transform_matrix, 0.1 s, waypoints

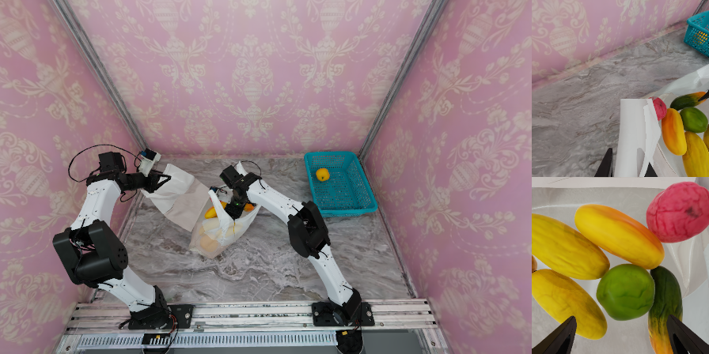R 365 86 90, 16 34 -93, 95 -31 5, 82. L 435 335 220, 62 -56 -55, -61 -78 12, 18. Camera -110 -45 880, 63 -1 -77, -1 -100 0
right matrix: 0.266 0.950 0.162 0.365 0.889 -0.307 0.339 0.086 0.372 0.054 -0.927 0.090; gripper: 0.082
left matrix: 0.498 -0.610 0.617 0.435 -0.265 -0.784 -0.561 0.335 0.826 0.116 -0.551 0.220; gripper: 0.018

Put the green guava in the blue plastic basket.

right matrix: 0.270 0.951 0.147 0.373 0.893 -0.305 0.331 0.095 0.360 0.042 -0.932 0.052
left matrix: 0.507 -0.605 0.615 0.434 -0.259 -0.787 -0.560 0.335 0.822 0.125 -0.555 0.219; gripper: 0.014
